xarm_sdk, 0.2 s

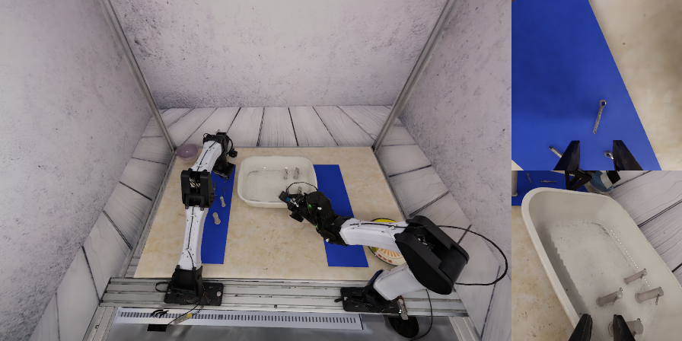R 324 -38 137, 76 52 -40, 65 -53 54, 15. L 509 263 40, 6 0 -100, -43 -90 -2, 25. Camera -157 50 862, 65 6 -76, 4 -100 -4
right.set_servo_cartesian([324.4, -38.0, 137.2, 126.2, -47.5, 95.9])
right.set_gripper_position(149)
left.set_servo_cartesian([509.3, 262.7, 39.6, -178.8, -3.0, -25.5])
left.set_gripper_position(244)

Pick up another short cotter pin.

right.set_servo_cartesian([305.0, -19.8, 135.4, 112.5, -41.3, 116.5])
right.set_gripper_position(148)
left.set_servo_cartesian([508.5, 262.5, 39.7, -179.1, -3.0, -25.6])
left.set_gripper_position(231)
